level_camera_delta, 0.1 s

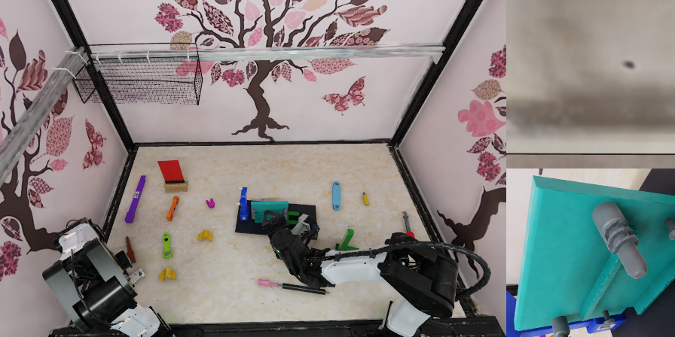R 57 795 430, -31 40 86, 32 90 -29, 89. L -384 851 266, 14 98 -17, 77 0 64, 11. Camera 894, 0 77 64, 100 0 0

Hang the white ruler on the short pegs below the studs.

R497490504495496496500 L495486532510507513489
